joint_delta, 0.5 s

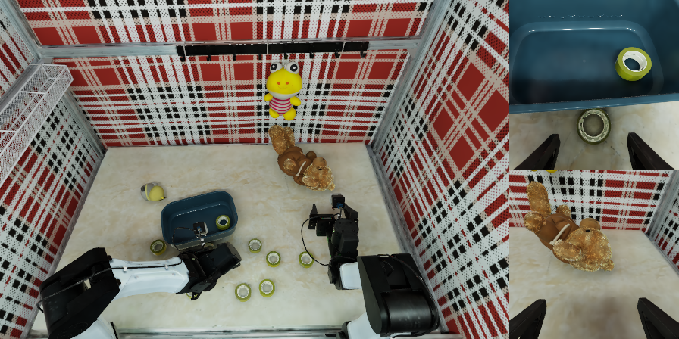R joints 3 89 16 59 5 -2, 383 -299 113, 97 -4 -24, -3 -100 4, 86. L joints -57 98 46 -14 -41 -60, 278 84 42, 71 12 -70, 20 -98 4, 64. Camera -101 -70 904, 63 1 -78, -1 -100 -1

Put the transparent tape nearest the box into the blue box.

L519578539504500500501
